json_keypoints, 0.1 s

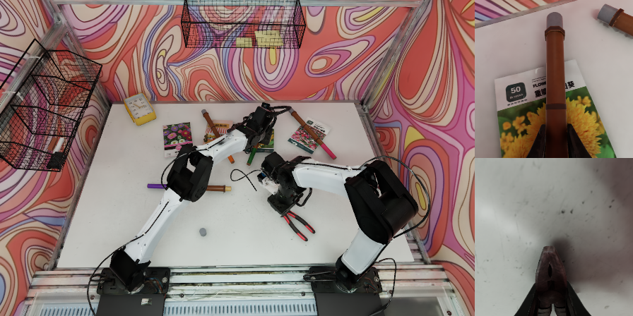R 226 -143 17, 1 0 -100, 64 -77 1, 25. L 551 -93 29, 68 -26 -69, -36 -93 0, 19. Camera -144 14 854, 57 -1 -82, -1 -100 1
{"right": {"points": [224.6, -142.6, 137.3, 211.3, -125.2, 17.2, 240.2, -159.9, 17.5]}, "left": {"points": [470.0, -61.7, 111.5, 544.3, -110.9, 28.9, 558.1, -74.9, 28.8]}}

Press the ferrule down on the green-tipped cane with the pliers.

{"right": {"points": [224.6, -142.6, 137.4, 219.4, -134.9, 17.3, 232.2, -150.3, 17.4]}, "left": {"points": [469.8, -61.1, 111.3, 547.2, -100.9, 28.1, 554.3, -82.3, 28.2]}}
